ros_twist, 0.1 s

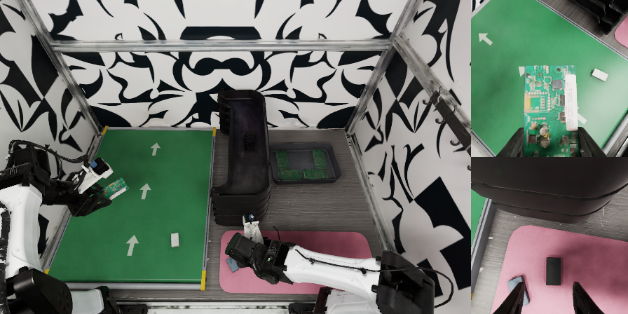R 185 -91 86, 55 14 -82, 17 -98 -5, 47. L 273 325 239, 39 -43 -82, -77 -64 -3, 47. Camera -104 -43 911, 61 -1 -79, -1 -100 1

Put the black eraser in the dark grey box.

right_twist: {linear: {x: -0.004, y: -0.001, z: -0.028}, angular: {x: -0.03, y: 0.01, z: -0.02}}
right_gripper: {position: 0.046}
left_twist: {linear: {x: 0.000, y: 0.000, z: 0.000}, angular: {x: 0.00, y: 0.00, z: 0.00}}
left_gripper: {position: 0.036}
